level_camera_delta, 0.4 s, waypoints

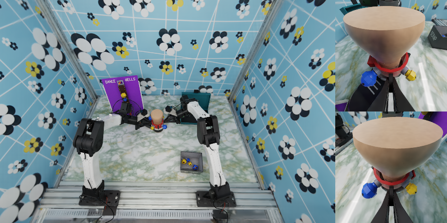R -10 793 557, -85 50 -16, -17 2 99, 8. L -125 796 539, 87 48 12, 14 0 -99, 8. Camera 880, 0 78 63, 100 0 0

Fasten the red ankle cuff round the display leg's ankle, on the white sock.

R500501500499499500520 L501499499499500499520
